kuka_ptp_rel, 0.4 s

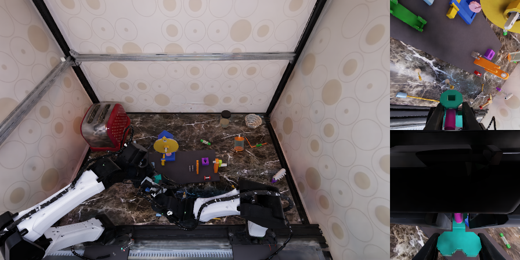R joints 82 96 48 23 51 -13, 184 93 172, 84 46 -28, 54 -67 51, 45. L joints -40 64 54 -50 6 -79, 201 114 185, 31 -41 -85, 53 -67 52, 23. Camera -127 -56 885, 64 -1 -77, -1 -100 0

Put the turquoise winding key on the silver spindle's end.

R: GRIP(33.8)
L: PTP_REL {A1 -0.12, A2 0.45, A3 -1.00, A4 1.52, A5 -0.04, A6 -0.10}
L: GRIP(22.7)
